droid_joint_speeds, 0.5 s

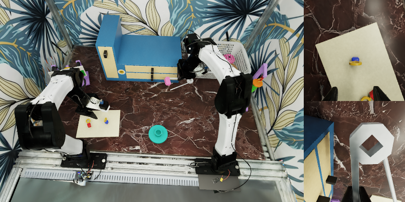R joints 19 118 111 -72 -14 95, 404 -127 140, 8 28 -96, -96 -23 -15, 7. L joints 7 80 56 -74 23 113, 199 264 101, -9 -39 -92, -97 25 -1, 43. Camera -173 6 848, 52 0 -86, 4 -100 2

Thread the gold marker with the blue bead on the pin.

[0.00, 0.00, 0.00, -0.01, 0.00, -0.01, 1.00, 0.00, 0.00, 0.00, 0.00, 0.00, 0.00, 0.52]
